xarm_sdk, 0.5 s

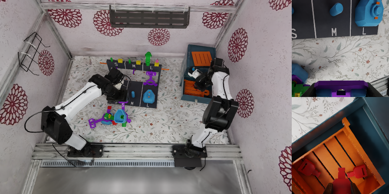R 377 -370 155, 29 18 -94, 71 -69 9, 23. L 263 90 177, 12 -32 -94, -12 -94 31, 63. Camera -150 -33 972, 48 -1 -88, 0 -100 2
right.set_servo_cartesian([376.8, -369.5, 155.2, 174.6, -19.6, 47.7])
right.set_gripper_position(212)
left.set_servo_cartesian([262.8, 90.4, 177.4, 161.9, -8.8, -4.1])
left.set_gripper_position(575)

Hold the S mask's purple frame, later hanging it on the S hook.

right.set_servo_cartesian([379.6, -356.2, 115.1, 177.9, -22.0, 49.1])
right.set_gripper_position(0)
left.set_servo_cartesian([262.9, 90.5, 177.4, 161.9, -8.9, -4.1])
left.set_gripper_position(202)
